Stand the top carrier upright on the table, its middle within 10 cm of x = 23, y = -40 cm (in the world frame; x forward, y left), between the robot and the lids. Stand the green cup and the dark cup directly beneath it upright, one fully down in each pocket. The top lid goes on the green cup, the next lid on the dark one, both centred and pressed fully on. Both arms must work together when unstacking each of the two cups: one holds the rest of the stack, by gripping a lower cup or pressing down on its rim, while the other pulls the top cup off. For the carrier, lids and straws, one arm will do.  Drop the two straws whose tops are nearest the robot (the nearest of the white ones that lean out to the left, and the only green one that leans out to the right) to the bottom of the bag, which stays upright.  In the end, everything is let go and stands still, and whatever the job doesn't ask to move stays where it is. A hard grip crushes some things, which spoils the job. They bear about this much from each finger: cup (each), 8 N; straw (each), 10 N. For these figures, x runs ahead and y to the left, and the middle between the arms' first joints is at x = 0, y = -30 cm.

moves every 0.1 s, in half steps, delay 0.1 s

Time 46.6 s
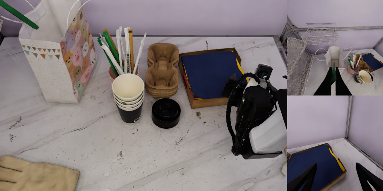C552 R577649380535514593594502465093 L425571369518532593598500481005

L517474511512512499500
L517474511512512499500
L517474511512512499500
L514476509510510500500
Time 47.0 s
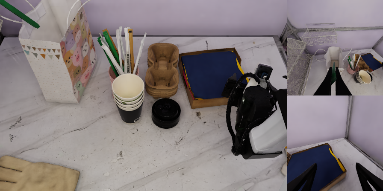C552 R577649380535514593594502465093 L426570370521530593598500478005

L510482508506506500500
L506486502504504500500
L502492500
hold
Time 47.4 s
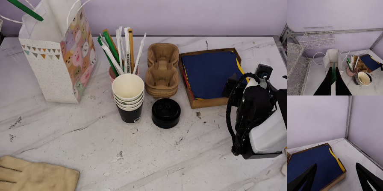C552 R577649380535514593594502465093 L428567371524527593597500475005

hold
hold
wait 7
R475496511488496503491 L503526518492498500500
R449490520476492503491 L506550536486498503500
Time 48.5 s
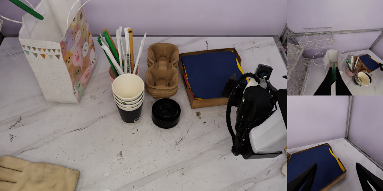C552 R577650380534516593594502465090 L428567371524527593597500475005

R439484527474490505494 L508562544482498503500
R433480529470490505500 L508574552478496505500
R437500523460494506500 L512578551478496505500
R443514515456494504500 L514570545480498505500
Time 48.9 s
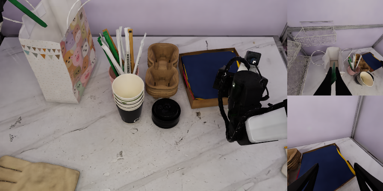C552 R566645387527526593596501472085 L428576379522537590597500477005

R441510513456494504500 L512574547480498505500
R440508511454494504500 L512574547480498505500
R444504511458494504500 L514566543482498505500
R438502511458494504500 L516568547482498505500
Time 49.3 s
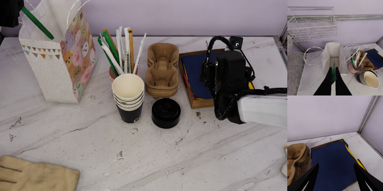C552 R555642392521542588597500477085 L429588387520547586597499478005

R436514509454492502500 L514564549482498505500
R440522507454492502500 L512554545484496505500
R434524507452490502500 L509536528490498504500
R430524505448488502500 L508518510
